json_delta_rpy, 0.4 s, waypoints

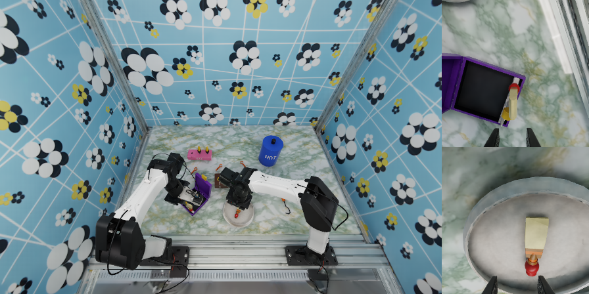R 195 -2 62, -4 9 -100, -42 -91 -7, 35. L 192 224 128, -8 -23 -97, -92 40 -2, 24. Camera -116 65 884, 62 0 -78, 0 -100 -1

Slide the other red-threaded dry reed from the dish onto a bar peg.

{"right": {"position": {"x": -7.6, "y": -11.7, "z": -0.3}, "rotation": {"roll": -3.1, "pitch": 2.1, "yaw": -1.2}}, "left": {"position": {"x": 0.4, "y": 1.6, "z": 2.2}, "rotation": {"roll": 0.1, "pitch": -0.1, "yaw": -0.1}, "grip": 0.27}}
